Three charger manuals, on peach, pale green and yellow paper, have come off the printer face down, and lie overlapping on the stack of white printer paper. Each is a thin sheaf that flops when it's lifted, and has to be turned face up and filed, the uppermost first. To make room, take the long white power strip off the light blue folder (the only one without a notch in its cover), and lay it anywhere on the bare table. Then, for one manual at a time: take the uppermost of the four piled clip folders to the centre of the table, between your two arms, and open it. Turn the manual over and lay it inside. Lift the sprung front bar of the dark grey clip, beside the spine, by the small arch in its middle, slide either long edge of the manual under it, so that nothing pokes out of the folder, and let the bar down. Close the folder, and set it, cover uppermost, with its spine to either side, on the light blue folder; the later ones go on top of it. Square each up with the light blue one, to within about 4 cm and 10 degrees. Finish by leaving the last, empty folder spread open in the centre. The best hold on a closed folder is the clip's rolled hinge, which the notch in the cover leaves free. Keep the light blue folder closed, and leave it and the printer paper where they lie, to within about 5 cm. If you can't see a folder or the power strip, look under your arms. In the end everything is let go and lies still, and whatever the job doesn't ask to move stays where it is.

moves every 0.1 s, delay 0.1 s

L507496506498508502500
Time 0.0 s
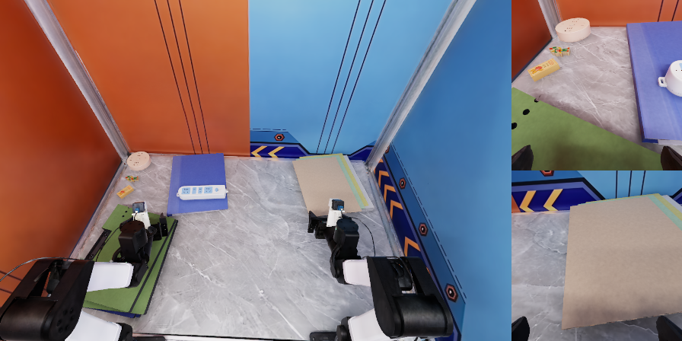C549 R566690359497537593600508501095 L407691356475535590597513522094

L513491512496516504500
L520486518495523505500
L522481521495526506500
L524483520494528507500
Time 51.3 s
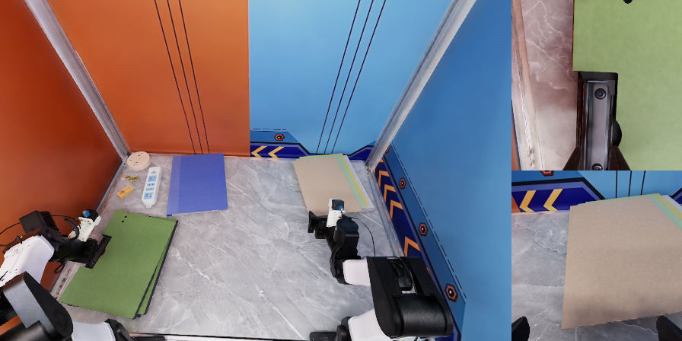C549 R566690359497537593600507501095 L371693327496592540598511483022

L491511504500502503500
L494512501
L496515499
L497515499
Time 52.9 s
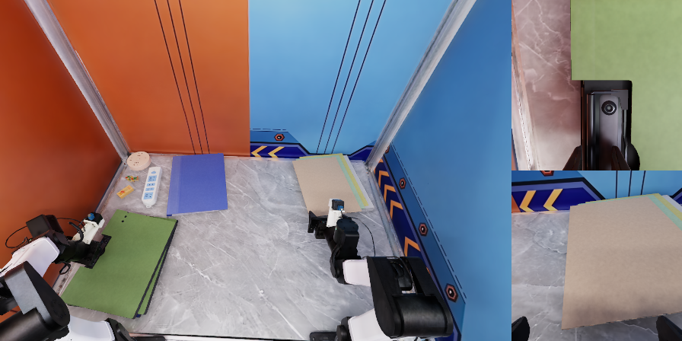C549 R566690359497537593600507501095 L369698328495591541597514481022

L499503498
L499503498
L500503497
L500503497
L501502497
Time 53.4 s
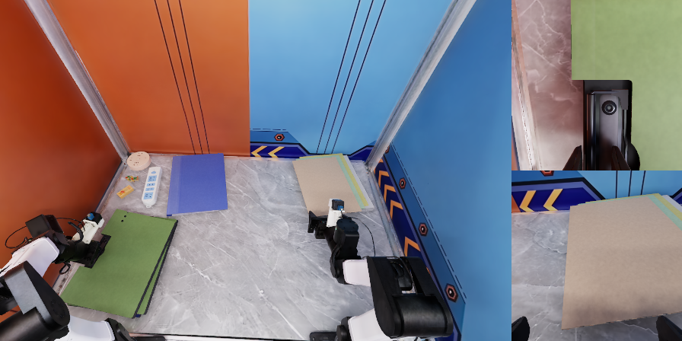C549 R566690359497537593600507501095 L369698329495591542597514481022

L501502497
L502502497498500499492
L502502498498500499492
L502502497498500499487
L502502498498500499489
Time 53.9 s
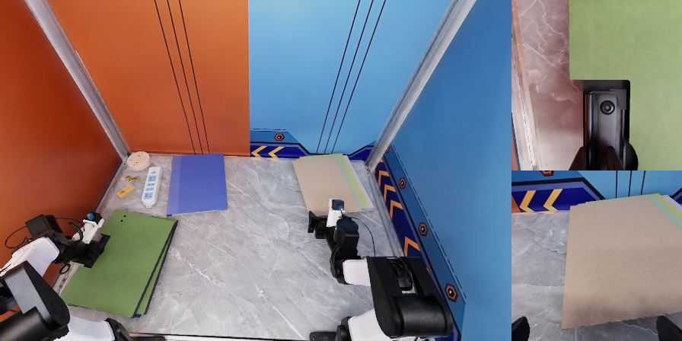C549 R566690359497537593600507501095 L368698329494591542597515482009

L503502498498500498492
L503501497498500498494
L503501497499500498495
L503501498499500498495
L503501498
L504501497
L504501497
L503501497
L504501497
L504501497
L504501497
L503501497
R493501496495496505500 L504490498498500496495
R485502492490493509500 L504479498498500494495
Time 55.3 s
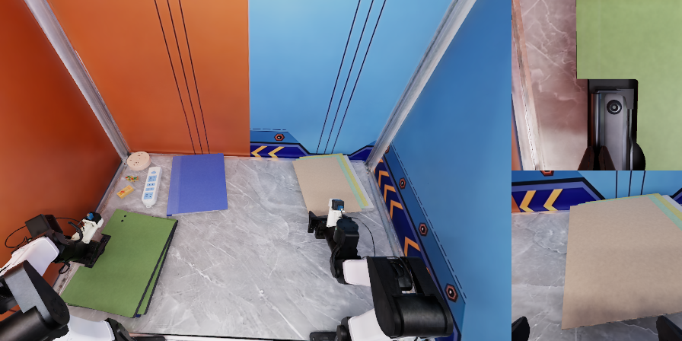C549 R565690359496537593600508501095 L368698329494591541597515482006

R478502489486489513493 L504469500498500492495
R475500489484488516493 L504460502500501492495
R473504486482487517492 L504456507502501492495
R473509483479487518500 L507455510503501492495
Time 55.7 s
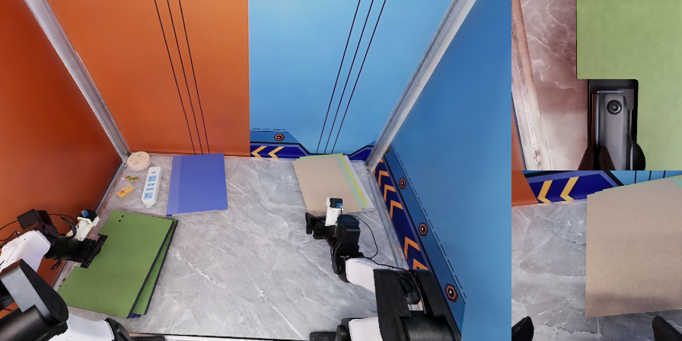C549 R559689357482546587597520510087 L367691327499594535598508482006

R472510481478487518494 L514465514504501492495
R472508481479487518500 L520474517505501493495
R472505481480487519495 L533482516505500494495
R472503480480486519500 L542484516506499495495
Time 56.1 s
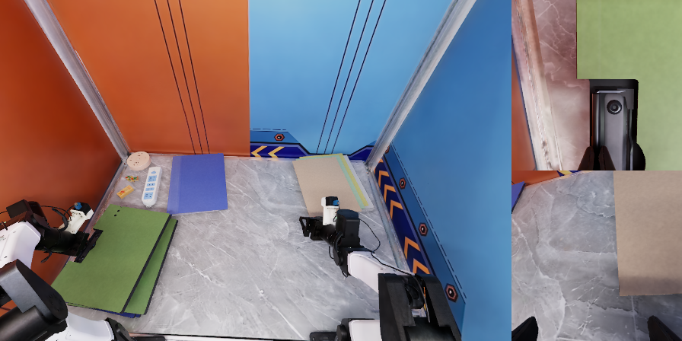C549 R552692353464557574591537516081 L370686328503595532598504482006

R474502482481487517494 L549484513507496496495
R476503483482488516495 L550483509508494497495
R478506483483490514500 L547482509508492499495
R480506483484490514500 L544483511509491499495
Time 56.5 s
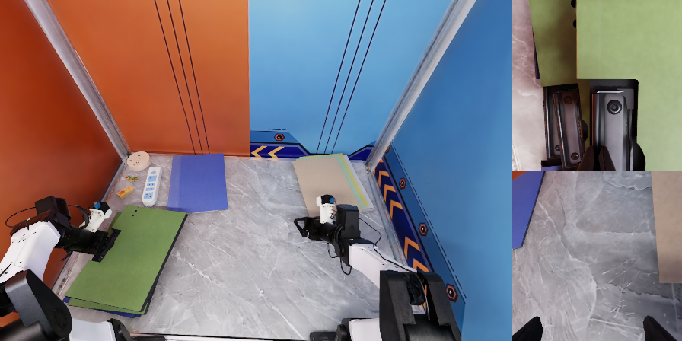C549 R546692350448560561583552519075 L386687328506595531598500482006

R481504484485491513500 L543484512509490499495
R481501486485491513500 L544485511509489498495
R485500489488493511500 L531484512509490499495
R485500489489493511493 L531485512510490499495
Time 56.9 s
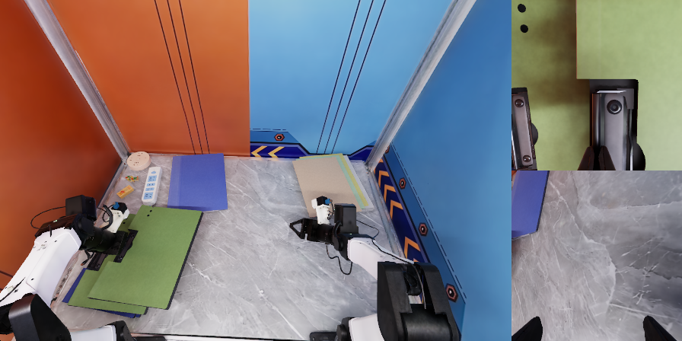C549 R541693347438561550576562518075 L400687328505595531599500486006

R484500487488492511493 L534486513510490498495
R483500487487491512500 L541487512510490498495
R485499489489493511500 L536485513510492497495
R484499488489492511500 L535486512510491497495
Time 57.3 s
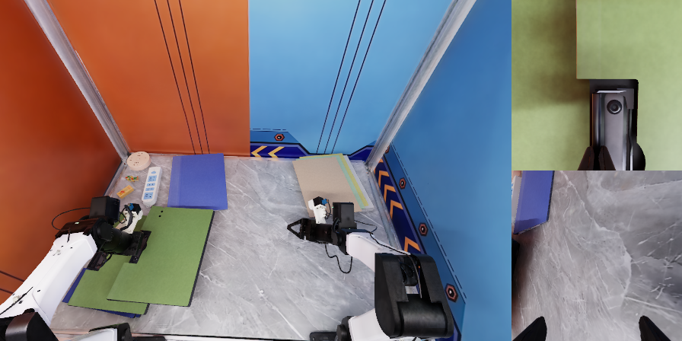C549 R538693345431560541570570517069 L412688327503595531600500490006

R483499486488492512500 L537487512511490497495
R481498487487491512500 L543489511511490498495
R485497489489492511500 L535487512511492497495
R483497487489492511493 L533488513511491496495
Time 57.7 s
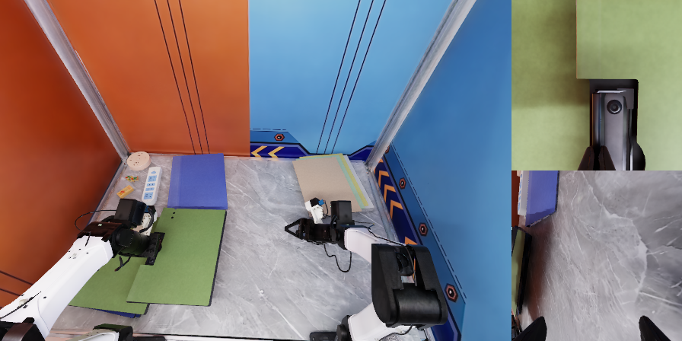C549 R535694344424557532563577513069 L423689326500595531600502493006

R481497485488491512493 L536490513511491496495
R478498483487489513500 L544493512510493496495
R482497486489491511500 L536493512509494495495
R483496486489491511500 L534495511509493495495
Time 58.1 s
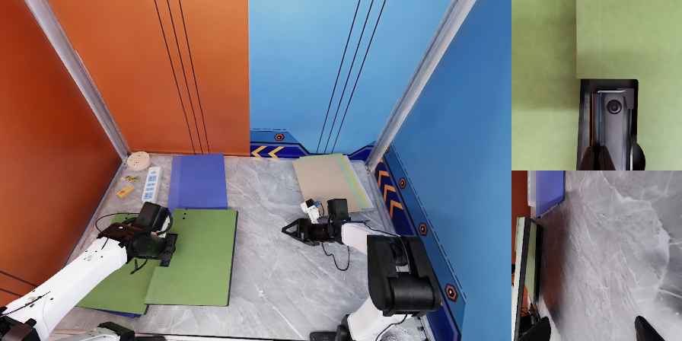C549 R531695342418553522555583510063 L434691325499595532600503495006

R482496485489491512500 L537495512510493495495
R480496484487489513500 L546497511510495496495
R483497485489491511500 L538495511509496495495
R483495485489491512493 L536494512510494494495
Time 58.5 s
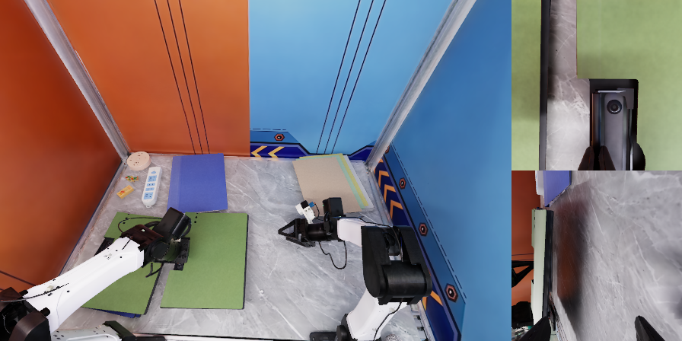C549 R527695340413547512548587506063 L444695322496595531600505496006

R482494484488491513493 L540494514511494493495
R481495484487490514500 L545495514511495494495
R485495486489492511500 L547501513510497493495
R490494487492495508500 L541501516511495492495
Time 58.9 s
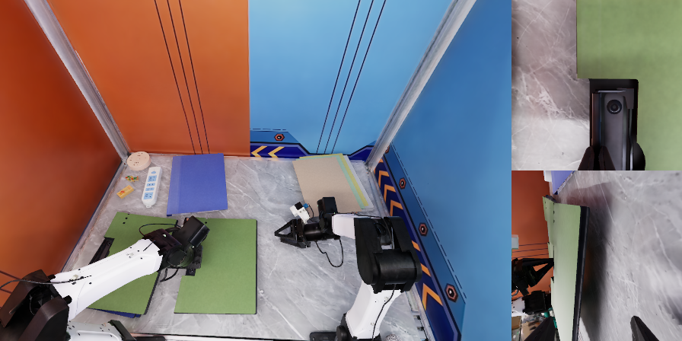C549 R524696338409541503541591502057 L452700320494595531600508497006

R494492490494497506500 L533496519511495491495
R495493492496497505500 L525497519511496491495
R495493492496497505500 L520498518510497491495
R495493493496498505500 L517500516510497492495
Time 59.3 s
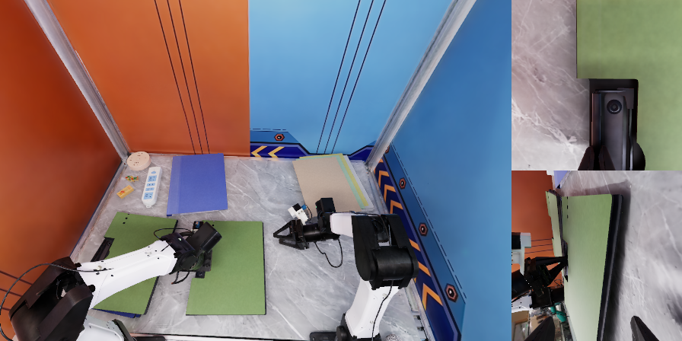C549 R523695337408539501539592501057 L456704322494594534600506500006

R496495494496498504500 L515502513508498493495
R497498495497499503500 L514498512508498494495
R499500498 L515496511507499495495
L514498509505499496495
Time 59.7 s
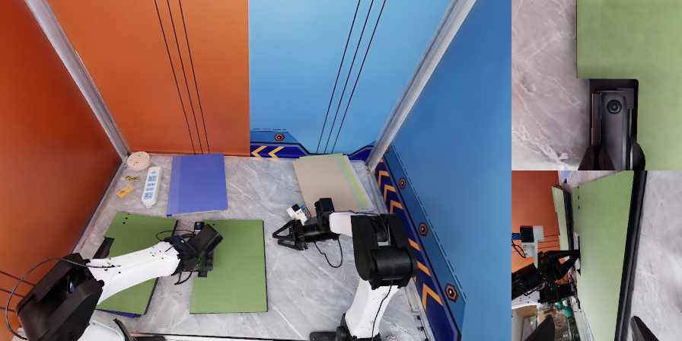C549 R522693336406535498535594499057 L457707323494593536600505502006

L513498507505500496495
L511499505503500498495
L510500503
L509501502501500499495
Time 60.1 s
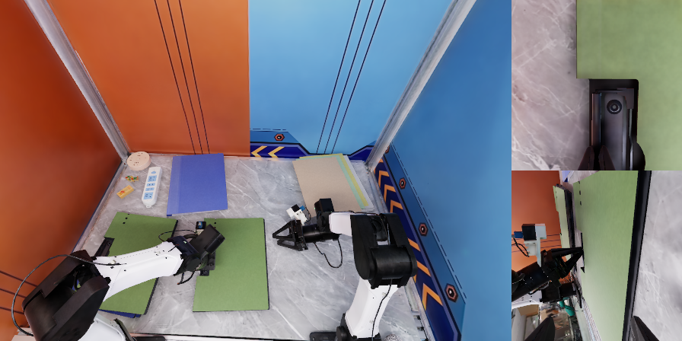C549 R522694336406535498535594499057 L458708325494592538600506502006

L508501502
L508501501
L506501499
L506501499
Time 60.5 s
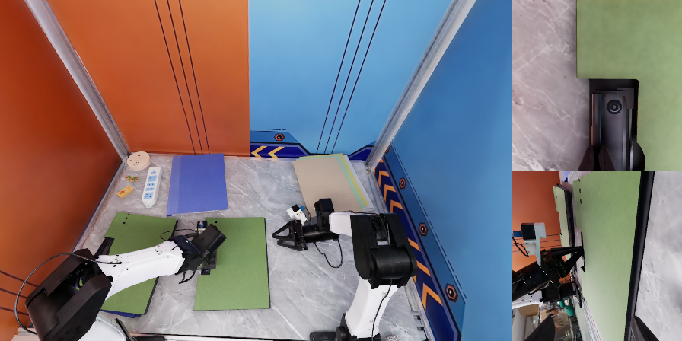C549 R522694336406535498535594499057 L459708325494592538600505502006

L506501499
L506501498
L506501498
L506501498
R493506499 L503501499
R487511498500499499500 L500501500
R487512496
R487514496 L502501498
R490513498499500499500 L502501498
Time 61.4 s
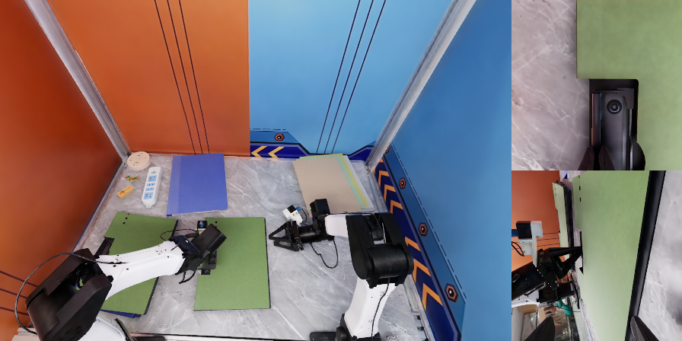C549 R518696335406534496534594500057 L459708325494592538600505502006

R490513498 L502501498
R491511498 L502501498
R492510498 L502501498
R493509499 L502501498
